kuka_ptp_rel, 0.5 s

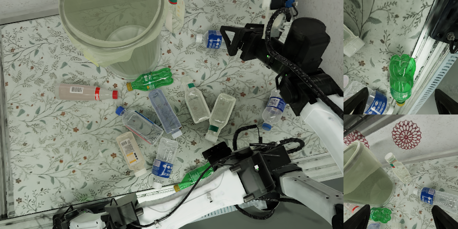R joints 1 79 55 -2 -21 20, 423 -237 251, 84 37 -39, 18 -88 -44, 89. L joints -79 136 130 -87 4 -5, 74 -136 113, -6 4 -100, -96 -27 5, 91. Camera 149 -9 771, 17 -3 -98, -20 -98 0

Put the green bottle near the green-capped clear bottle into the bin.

R: PTP_REL {A1 -0.07, A2 -0.10, A3 0.06, A4 -0.13, A5 -0.07, A6 -0.03}
R: GRIP(89.6)
L: PTP_REL {A1 -0.10, A2 0.20, A3 0.13, A4 -0.07, A5 0.03, A6 0.43}
L: GRIP(91.6)
